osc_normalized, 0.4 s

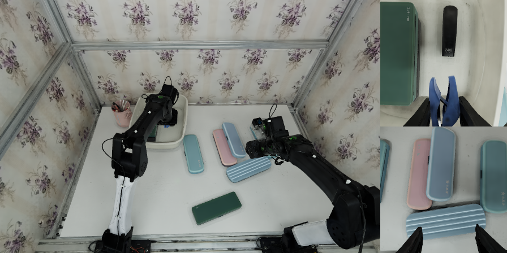R 347 -219 146, 53 14 -84, 24 -97 0, 64. L 526 160 113, 42 1 -91, -3 -100 -2, 32. Camera -147 67 878, 64 -2 -77, -2 -100 1

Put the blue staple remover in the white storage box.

[0.000, 0.000, 0.000, 0.000, 0.000, 0.000, -0.45, -0.015, 0.004, -0.344, 0.011, 0.038, 0.002, 1.00]
